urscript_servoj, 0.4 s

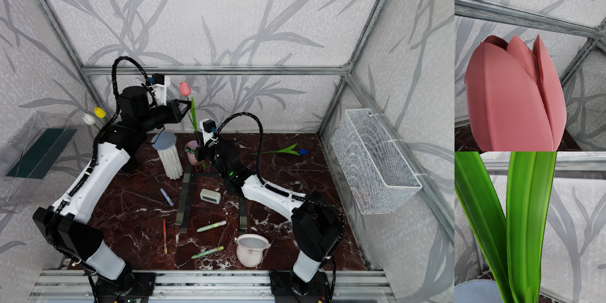R joints 43 98 72 29 8 5, 409 53 342, 80 59 5, 60 -80 -9, 2. L joints -19 95 103 -19 24 -25, 449 74 440, 71 -68 -18, -53 -69 49, 0. Camera -119 -54 885, 64 0 -77, 0 -100 0
servoj([0.7554, 1.7176, 1.2594, 0.5025, 0.1320, 0.0805]) # right
rq_move(249) # right
servoj([-0.3345, 1.6504, 1.8037, -0.3249, 0.4104, -0.4408]) # left
rq_move(255) # left

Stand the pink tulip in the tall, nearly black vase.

servoj([0.7595, 1.7176, 1.2595, 0.4902, 0.1275, 0.0769]) # right
rq_move(208) # right
servoj([-0.3376, 1.6494, 1.8046, -0.3108, 0.3944, -0.4503]) # left
